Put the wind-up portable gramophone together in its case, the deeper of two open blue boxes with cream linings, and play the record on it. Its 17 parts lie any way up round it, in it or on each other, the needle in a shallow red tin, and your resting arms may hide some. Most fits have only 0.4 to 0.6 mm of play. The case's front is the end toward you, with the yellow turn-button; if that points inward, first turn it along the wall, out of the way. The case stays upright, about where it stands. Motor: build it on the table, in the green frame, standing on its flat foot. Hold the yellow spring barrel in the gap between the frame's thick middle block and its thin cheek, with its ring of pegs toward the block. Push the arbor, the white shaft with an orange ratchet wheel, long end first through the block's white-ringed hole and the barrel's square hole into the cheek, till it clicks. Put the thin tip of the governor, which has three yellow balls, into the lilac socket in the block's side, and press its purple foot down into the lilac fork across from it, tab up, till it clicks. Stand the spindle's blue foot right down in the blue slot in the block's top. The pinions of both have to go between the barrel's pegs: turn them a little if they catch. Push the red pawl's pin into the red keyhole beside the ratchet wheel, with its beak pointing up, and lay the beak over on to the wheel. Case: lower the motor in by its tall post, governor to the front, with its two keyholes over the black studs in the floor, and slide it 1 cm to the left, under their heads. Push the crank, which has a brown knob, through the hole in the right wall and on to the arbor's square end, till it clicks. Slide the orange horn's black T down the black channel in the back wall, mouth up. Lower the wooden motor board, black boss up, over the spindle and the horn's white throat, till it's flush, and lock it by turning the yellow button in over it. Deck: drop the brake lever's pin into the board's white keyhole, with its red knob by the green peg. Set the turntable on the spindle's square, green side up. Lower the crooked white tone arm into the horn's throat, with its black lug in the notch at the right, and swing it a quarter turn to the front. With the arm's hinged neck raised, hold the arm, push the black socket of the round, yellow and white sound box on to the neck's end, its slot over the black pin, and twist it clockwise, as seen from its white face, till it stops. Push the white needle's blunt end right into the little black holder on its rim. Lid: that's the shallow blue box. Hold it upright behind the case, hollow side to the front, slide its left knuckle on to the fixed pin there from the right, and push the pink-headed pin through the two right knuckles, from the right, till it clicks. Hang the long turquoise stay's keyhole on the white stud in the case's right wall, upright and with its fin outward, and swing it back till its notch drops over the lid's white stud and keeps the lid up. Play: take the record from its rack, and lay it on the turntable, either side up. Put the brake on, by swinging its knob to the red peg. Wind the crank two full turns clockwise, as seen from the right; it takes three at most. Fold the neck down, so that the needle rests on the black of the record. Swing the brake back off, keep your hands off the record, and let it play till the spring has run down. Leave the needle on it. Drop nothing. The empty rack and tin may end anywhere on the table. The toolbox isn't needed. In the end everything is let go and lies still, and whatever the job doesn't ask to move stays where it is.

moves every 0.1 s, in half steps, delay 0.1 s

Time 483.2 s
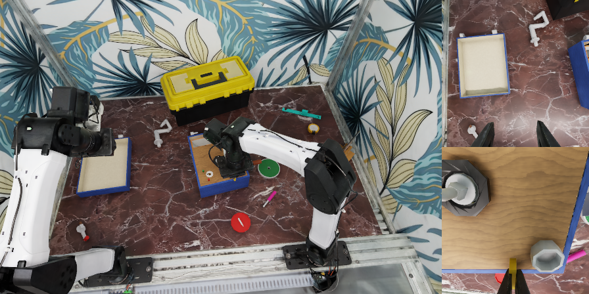C556 R508696357499600503596500527006 L421646355498589546600498509045

R492500501
R492500501
R492500501
R494500501
R494500501
R494500501
R496500500
R496500500
R496500500
R496500500
R496500500
R496500500
R496500500
R496500500
R496500500
R496500500
R498500502500500502514 L488530503490490503500
R502502502500500500512 L476558504481480506500
R502502502500500498509 L456602500469464511500
R511502507504496494500 L438634495460454519500
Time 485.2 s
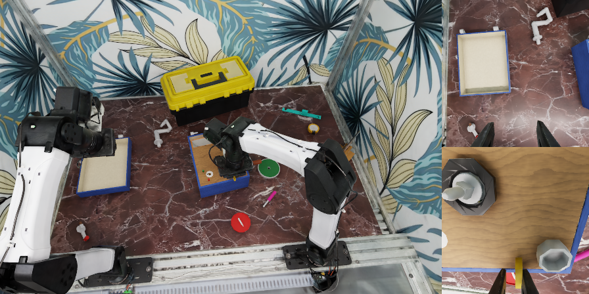C556 R506696356496600501597503525018 L420650355496591542599499513045

R512486505504496494500 L425646482458446525486
R512470505504496494500 L418642471459444531486
R532436523510498497500 L417634455463444537493
R551402540516500501500 L416626443464446541500
